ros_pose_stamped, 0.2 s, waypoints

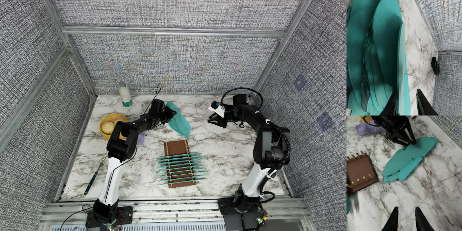R 418 -227 138, 34 70 -63, 90 -45 -1, 24. L 535 -30 54, 51 -68 -53, 14 -54 83, 25. Camera -123 50 896, 61 -7 -79, -8 -100 3
right_pose: {position: {x: 0.4177, y: -0.2273, z: 0.1379}, orientation: {x: -0.768, y: -0.473, z: -0.365, w: 0.231}}
right_gripper: {position: 0.0244}
left_pose: {position: {x: 0.5350, y: -0.0301, z: 0.0539}, orientation: {x: 0.855, y: 0.185, z: 0.200, w: 0.440}}
left_gripper: {position: 0.0254}

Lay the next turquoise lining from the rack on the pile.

right_pose: {position: {x: 0.4177, y: -0.2273, z: 0.1380}, orientation: {x: -0.768, y: -0.472, z: -0.365, w: 0.231}}
right_gripper: {position: 0.0252}
left_pose: {position: {x: 0.5283, y: 0.0003, z: 0.0852}, orientation: {x: 0.854, y: 0.180, z: 0.201, w: 0.445}}
left_gripper: {position: 0.0255}
